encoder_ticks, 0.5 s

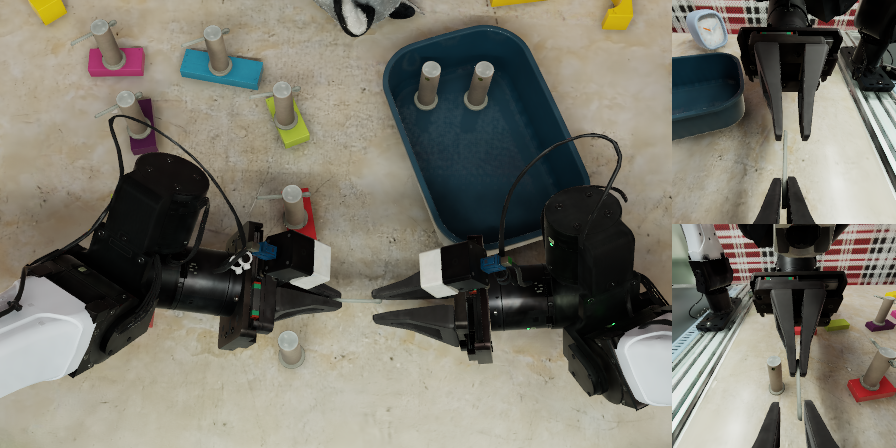R joints 25 91 20 43 -64 -26, 206 -44 107, -1 98 -19, 100 1 -1, 15. L joints -32 87 33 11 51 36, 213 13 103, -3 -91 -42, -100 3 0, 3. Camera -2 0 853, 36 0 -93, 0 -100 0
2327,3081,2272,2537,1323,1756,15,1680,3041,2427,2178,2630,2455,3

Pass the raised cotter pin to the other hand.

2326,3082,2274,2541,1341,1758,16,1680,3041,2427,2178,2630,2455,0
